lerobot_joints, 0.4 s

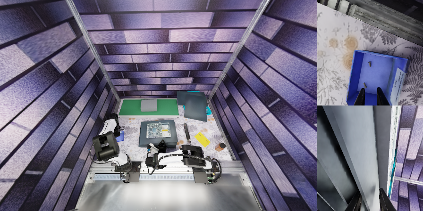R joints 89 121 76 -60 68 18, 165 26 90, 92 -13 -36, 35 -8 93, 26. L joints 21 91 59 -59 -17 -91, 226 449 82, -12 29 -95, 93 38 0, 18. Camera -99 47 920, 63 1 -78, 0 -100 -2
{"right_j1.pos": 89.0, "right_j2.pos": 120.8, "right_j3.pos": 76.0, "right_j4.pos": -60.2, "right_j5.pos": 68.0, "right_j6.pos": 18.1, "right_grip.pos": 27, "left_j1.pos": 21.3, "left_j2.pos": 91.2, "left_j3.pos": 59.5, "left_j4.pos": -59.5, "left_j5.pos": -17.3, "left_j6.pos": -91.3, "left_grip.pos": 19}

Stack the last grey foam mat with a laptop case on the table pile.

{"right_j1.pos": 88.9, "right_j2.pos": 120.8, "right_j3.pos": 75.8, "right_j4.pos": -61.7, "right_j5.pos": 68.5, "right_j6.pos": 18.3, "right_grip.pos": 28, "left_j1.pos": 21.3, "left_j2.pos": 91.2, "left_j3.pos": 59.5, "left_j4.pos": -59.5, "left_j5.pos": -17.3, "left_j6.pos": -91.3, "left_grip.pos": 18}
